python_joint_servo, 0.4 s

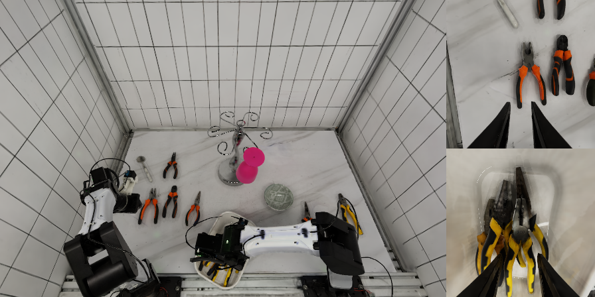R joints 80 109 77 -57 11 106, 93 38 51, 20 1 -98, -42 -90 -9, 50. L joints 29 79 52 -48 15 30, 263 396 90, 34 -12 -93, -9 -99 9, 30. Camera -132 57 884, 65 0 -76, -1 -100 -1
right.servo_j([1.393, 1.901, 1.348, -0.994, 0.189, 1.843])
right.gripper.move(0.050)
left.servo_j([0.501, 1.376, 0.906, -0.843, 0.268, 0.521])
left.gripper.move(0.030)

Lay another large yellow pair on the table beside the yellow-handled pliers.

right.servo_j([1.374, 1.917, 1.295, -0.916, 0.184, 1.816])
left.servo_j([0.268, 1.345, 1.036, -1.032, 0.153, 0.386])
left.gripper.move(0.039)
